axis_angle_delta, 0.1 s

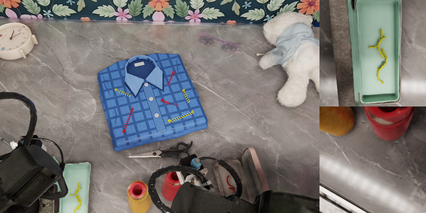R 105 -74 131, 25 27 -93, 43 -89 -14, 14. L 138 204 132, 32 -7 -95, 4 -100 9, 14. Camera 1 -3 702, 52 -1 -85, 0 -100 1

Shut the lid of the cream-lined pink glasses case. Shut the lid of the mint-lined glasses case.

right position: 2.5 -8.8 -0.5; rotation: -0.63 -0.03 -0.78 6.9; gripper: 1.4
left position: 0.4 0.3 -0.1; rotation: 0.55 -0.69 0.47 2.4; gripper: 1.4
